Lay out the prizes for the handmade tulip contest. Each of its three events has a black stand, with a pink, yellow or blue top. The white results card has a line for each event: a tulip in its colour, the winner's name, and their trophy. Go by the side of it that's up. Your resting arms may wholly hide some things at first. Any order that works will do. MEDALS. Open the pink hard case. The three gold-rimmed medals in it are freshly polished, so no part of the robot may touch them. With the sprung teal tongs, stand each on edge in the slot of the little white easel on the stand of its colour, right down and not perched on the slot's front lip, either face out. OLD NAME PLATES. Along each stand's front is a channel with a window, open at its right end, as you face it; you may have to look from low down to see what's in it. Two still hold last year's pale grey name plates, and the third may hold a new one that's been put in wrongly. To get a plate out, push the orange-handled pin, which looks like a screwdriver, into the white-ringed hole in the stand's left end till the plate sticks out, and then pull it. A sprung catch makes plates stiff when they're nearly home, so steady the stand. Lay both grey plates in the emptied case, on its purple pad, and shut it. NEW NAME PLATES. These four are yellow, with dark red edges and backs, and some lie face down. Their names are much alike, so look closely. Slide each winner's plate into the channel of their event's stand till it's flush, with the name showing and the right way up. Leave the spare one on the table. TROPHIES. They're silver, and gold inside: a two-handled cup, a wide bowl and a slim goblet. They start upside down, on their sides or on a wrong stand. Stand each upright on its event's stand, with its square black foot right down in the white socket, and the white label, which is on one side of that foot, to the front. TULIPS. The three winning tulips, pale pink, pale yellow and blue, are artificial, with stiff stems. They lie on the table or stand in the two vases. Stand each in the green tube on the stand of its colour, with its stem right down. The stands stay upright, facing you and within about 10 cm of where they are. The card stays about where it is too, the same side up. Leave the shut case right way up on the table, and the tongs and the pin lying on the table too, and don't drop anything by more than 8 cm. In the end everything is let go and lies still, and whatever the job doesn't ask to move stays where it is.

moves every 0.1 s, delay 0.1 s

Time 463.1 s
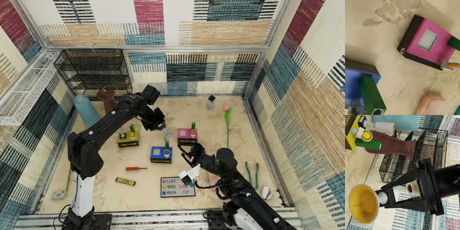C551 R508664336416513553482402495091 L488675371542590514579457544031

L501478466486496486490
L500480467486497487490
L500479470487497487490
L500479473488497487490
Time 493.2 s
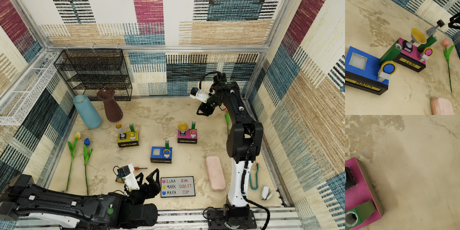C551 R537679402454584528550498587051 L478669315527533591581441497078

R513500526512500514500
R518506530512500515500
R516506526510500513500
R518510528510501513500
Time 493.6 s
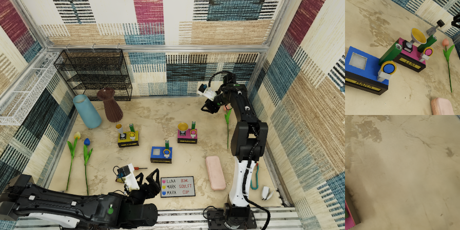C551 R544679409446576537553496585051 L478669315527533591581441497078

R517512527510500514500
R519514530511501515500
R515511525509500512500
R517511525509501513500
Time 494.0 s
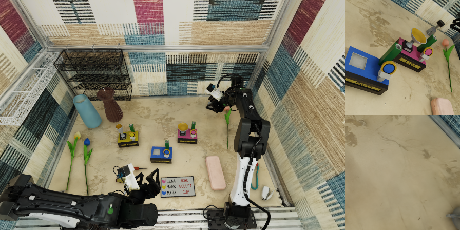C551 R552685416440567544556495583051 L478669315527533591581441497078

R517509527510501515500
R521510530512502517500
R518507524510502513500
R517504523511502513500
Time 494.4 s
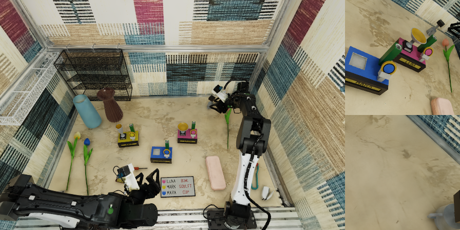C551 R559691423436557550560497580051 L478669315527533591581441497078

R512500521511501513500
R511502520511501514500
R511506517509501513500
R510505513507501511500
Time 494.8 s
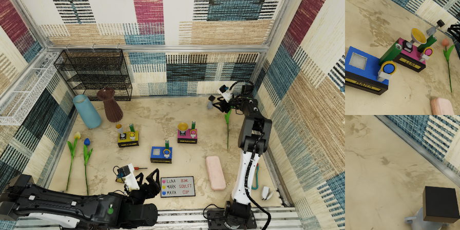C551 R565694430432547557563497577051 L478669315527533591581441497079

R508501511507501510500
R506498509508500510500
R505498508508500510500
R506501507507500510500
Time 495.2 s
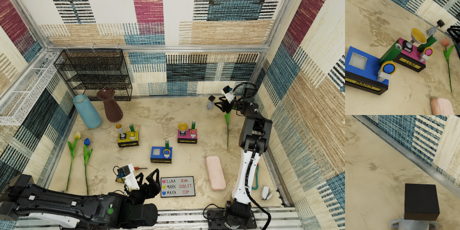C551 R568695433431537562566498575051 L478669315527533591581441497079

R506502506506501509500
R506501506506501509500
R505500505506500508500
R503498503506499506500
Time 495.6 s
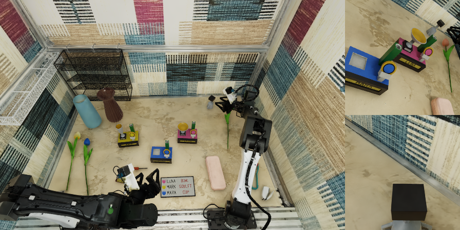C551 R569697435430531564568500574051 L478669315527533591581441497079

R502498501504499504500
R501498499503499502500
R500499499502499502500
hold
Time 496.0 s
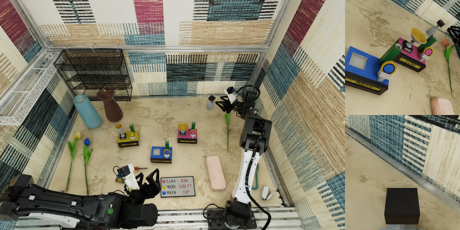C551 R570696436429527566568500573051 L478669315527533591581441497079

R501501498
R501501499
R501502499
R500502500
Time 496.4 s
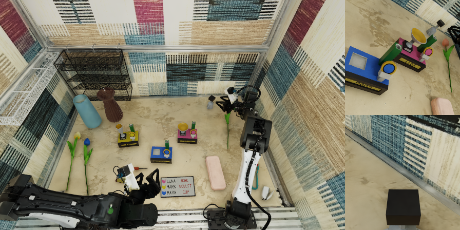C551 R570696436429525565567500574051 L478669315527533591581441497079

R500502500
R499502500
hold
hold
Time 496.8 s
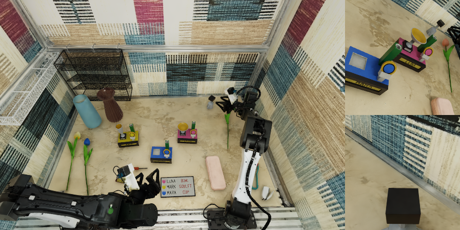C551 R570696436428525565567500574051 L478669315527533591581441497079

hold
R491504507
R483508515
R481509519
R480505522501500498500
R482497520502500498500
R487492519503501498500
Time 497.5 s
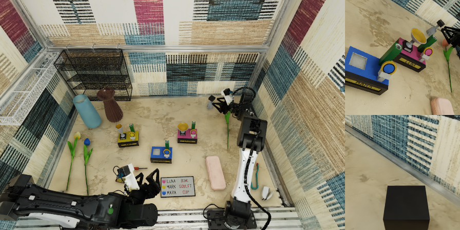C551 R565702440427525563566502575051 L478669315527533591581441497079

R489494517502502498500
R489498516501502498500
R491499513
R493498509
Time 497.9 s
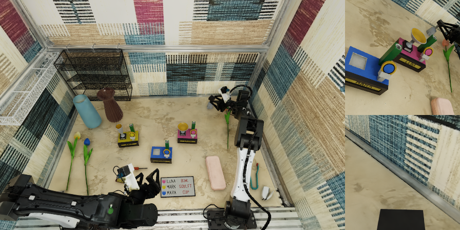C551 R562701443427525564566500575051 L478669315527533591581441497079

R496496506
R498494506
R498494506
R498494506
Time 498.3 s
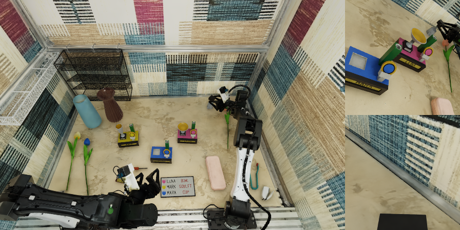C551 R562702444427525564566500575051 L478669315527533591581441497079

R498495505
R498497503
R499499501499501500460
R500500500499501500460
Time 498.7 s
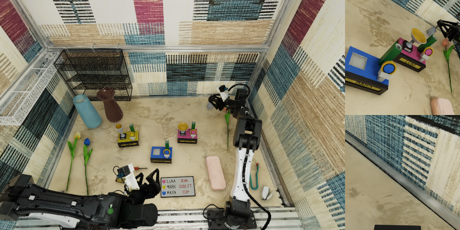C551 R561701445428525565567499574041 L478669315527533591581441497079

R500500500500500500468
R501500500500500500469
R501500500500500500469
hold
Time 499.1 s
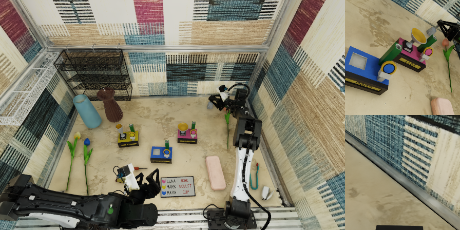C551 R561701445428526565567500574031 L478669315527533591581441497079

R500487499
R499475499
R488467496496500502490
R476459493492499504490
R466452490491498505490
R459447487491497505490
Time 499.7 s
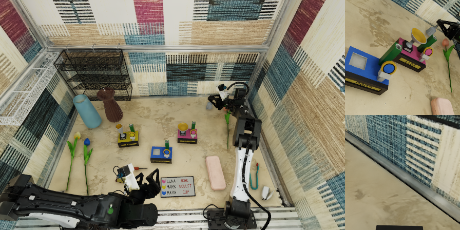C551 R556699444428530562567510574031 L478669315527533591581441497079

R458445485491497505490
R461448484490497505490
R473458486492499504490
R474462485491499503490
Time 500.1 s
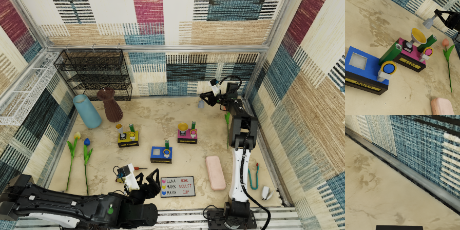C551 R542690440424534555563522574031 L478669315527533591581441497079

R472461482491499503490
R466457480490499504490
R470455483494498503490
R470455480494498503490
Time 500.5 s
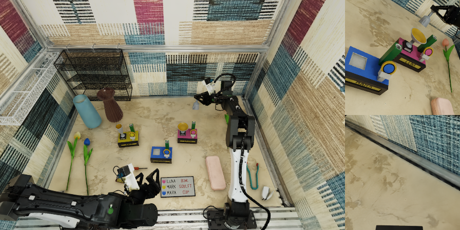C551 R533688436422539549562535570031 L478669315527533591581441497079

R471459478492499503490
R469459475490499503490
R473462478493499503490
R472463475492499503490
